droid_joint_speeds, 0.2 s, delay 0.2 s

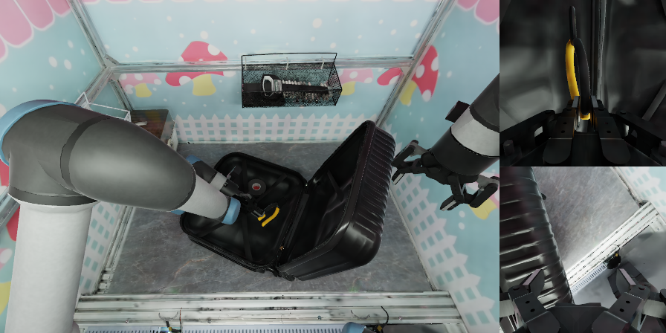R joints -204 -117 115 -89 -90 18, 330 -297 479, 2 0 -100, -67 -74 -1, 85. L joints -202 -45 112 -151 -152 6, 467 16 144, -38 -80 -47, -20 -42 88, 12. Camera 82 46 880, 63 -1 -78, -2 -100 -1

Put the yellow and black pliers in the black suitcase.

[0.00, 0.00, 0.00, 0.00, 0.00, 0.00, 0.00, 0.00, 0.05, -0.01, -0.04, 0.00, 0.01, 1.00]
